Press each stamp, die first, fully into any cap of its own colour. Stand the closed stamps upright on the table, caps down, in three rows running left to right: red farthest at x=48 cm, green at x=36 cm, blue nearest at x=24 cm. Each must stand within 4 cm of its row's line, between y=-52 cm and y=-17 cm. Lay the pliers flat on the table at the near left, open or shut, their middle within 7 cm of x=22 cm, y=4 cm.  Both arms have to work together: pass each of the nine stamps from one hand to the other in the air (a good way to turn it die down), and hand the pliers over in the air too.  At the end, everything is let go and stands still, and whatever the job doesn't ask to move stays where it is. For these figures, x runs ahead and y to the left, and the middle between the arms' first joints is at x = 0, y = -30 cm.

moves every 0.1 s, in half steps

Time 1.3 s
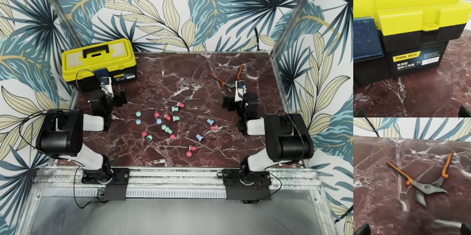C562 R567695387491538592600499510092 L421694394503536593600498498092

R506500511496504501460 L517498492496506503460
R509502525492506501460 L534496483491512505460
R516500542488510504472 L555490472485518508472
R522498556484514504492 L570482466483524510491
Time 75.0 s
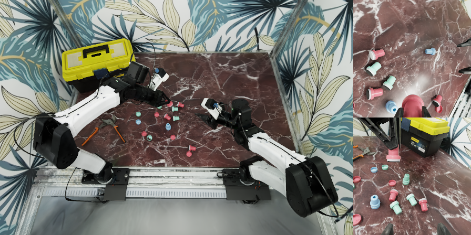C562 R523678355420531552549482585044 L488675363566573519566456439017

R555570501458522459500 L444564516506492548490
R559568500460522459500 L444564518506492548490
R561564500460522459500 L444562518506492548490
R561560502462522459500 L445562513506494546490
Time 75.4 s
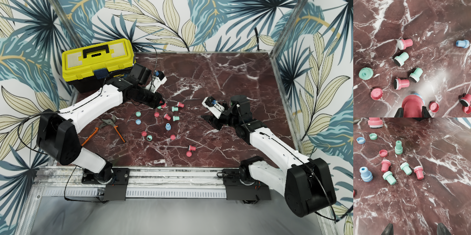C562 R531686356434555552556489582044 L481683366549584525577473442017

R561558500462522459500 L447560511506494546490
R558556498465520462500 L449558511506494544490
R552548497469518466500 L452556506503496540490
R546538498476516471500 L456552504503496536490
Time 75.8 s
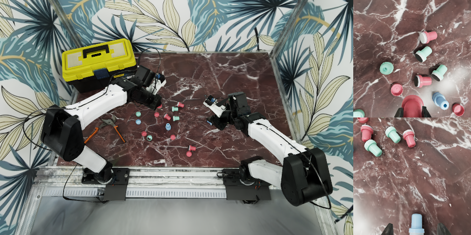C562 R538695357451574546562493578044 L476689369533590530581489443017

R532522498485510480500 L465542497500498526490
R524516499490508485500 L471540492499498520490
R520512501492506487500 L474540489496500517490
R517512504492506489500 L476542487496500515490
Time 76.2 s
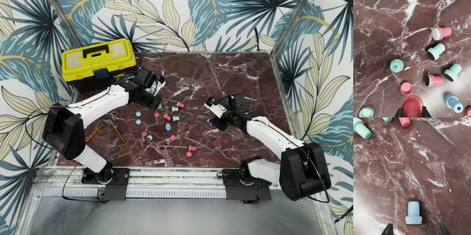C562 R541699356458580543564493576044 L473691370526591532583496444017

R515510506495506491500 L480540489496500515490
R513508506495504493500 L483540490496500513490
R513506506495504493500 L483538490496502513490
R513506504495504493500 L483538490496502513490
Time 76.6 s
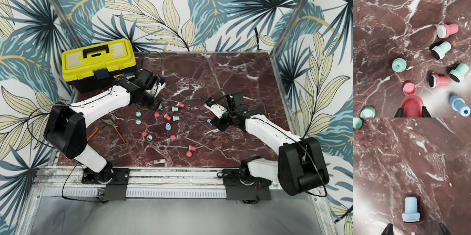C562 R542702356463583541565493575044 L473694370523592533583498445017

R509500505497504494500 L482534488495502511490
R507496505 L484528488495502509490
R505492505 L486526488495502509490
R503492504 L486524488495502509490
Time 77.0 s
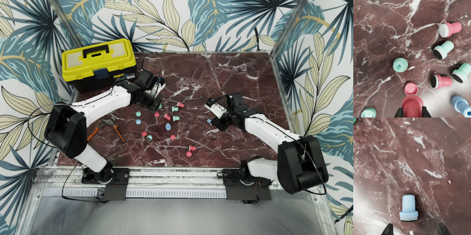C562 R543702357464584540566492575044 L472695371523592533583499445017

R503492504 L486524486495502509490
R501492504 L486524486495502507490
R501492504 L488522487495500507490
R502496502 L493514493497500504490
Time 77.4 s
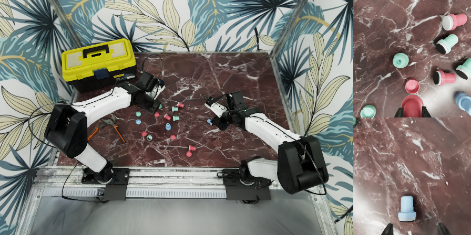C562 R543701357465584541566492575044 L471697369520593531583501444017

L496506497
L497502496
hold
hold
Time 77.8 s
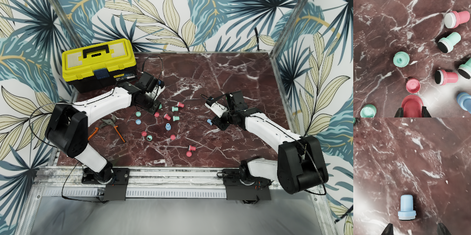C562 R543701357465585540566492574044 L471698369520593531583501444017

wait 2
R492508503498498500500 L501516504504500497490
R487516508494498499500 L503534508507500495490
R483522510492498497500 L504540514509500493490
R480518517494498499500 L509532521513500490490
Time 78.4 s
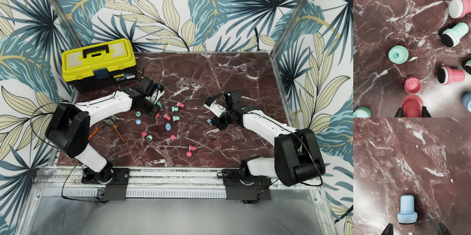C562 R543705357467587535566495575044 L470704367520593531583501444017

R482508515 L512514527513500490490
R485500510 L511502525511500492490
R489494508 L509494521507500495490
R491494505 L506494517505498495490
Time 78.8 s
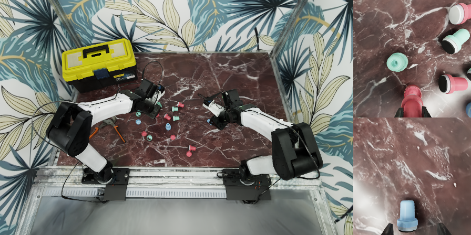C562 R542706358467588534566496575044 L471705369522591534583501444017

R491494505 L504496514
R491494505 L502498514
R493494505 L501498510
R495496505 L501498508
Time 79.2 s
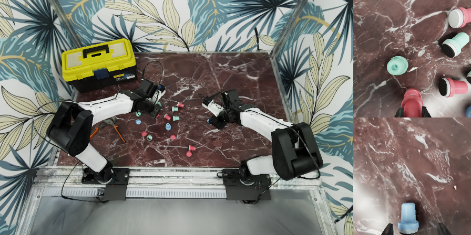C562 R541706359466587535566495575044 L471705370523591535583501444017

R498498502 L501496504
L501498504
R501510496498500498500 L498508500496500501490
R503520494494500497500 L498518498494500503490
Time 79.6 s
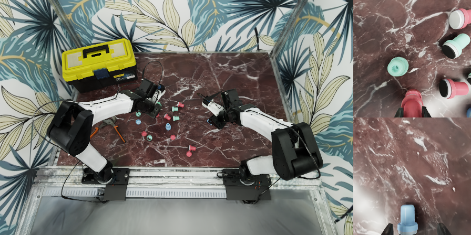C562 R541705359466587536566495575044 L471706370522591535583501444017

R502532488487500496500 L497528496493500505490
R506542483483500494500 L497532494491500505490
R506538483483500494500 L497534492491500505490
R506532485487500496500 L497534490489500506490
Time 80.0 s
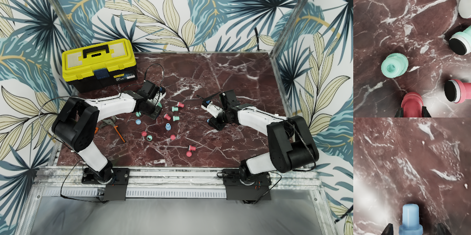C562 R541711358468590530566499575044 L471711370520593532583501444017

R504524487490500497500 L494534489489500506490
R503518490492500497500 L492542483485500508490
R503514492494500497500 L487542480485500508490
R503510494 L484542474485500510490
